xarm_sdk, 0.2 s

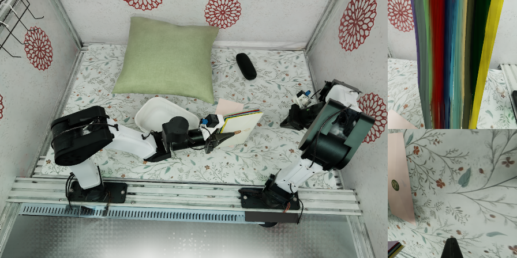R 257 -364 89, 16 47 -87, -19 -85 -50, 0. L 173 -144 174, 27 -96 -7, -96 -27 -5, 17. Camera -191 -43 839, 49 2 -87, 4 -100 0
right.set_servo_cartesian([256.8, -364.1, 88.8, -150.2, -2.5, -13.9])
right.set_gripper_position(0)
left.set_servo_cartesian([172.6, -144.4, 174.1, -144.2, -85.0, -110.0])
left.set_gripper_position(155)

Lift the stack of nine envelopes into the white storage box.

right.set_servo_cartesian([256.8, -364.1, 89.1, -150.2, -2.5, -13.9])
left.set_servo_cartesian([169.7, -113.3, 205.4, -148.7, -69.2, -115.8])
left.set_gripper_position(16)
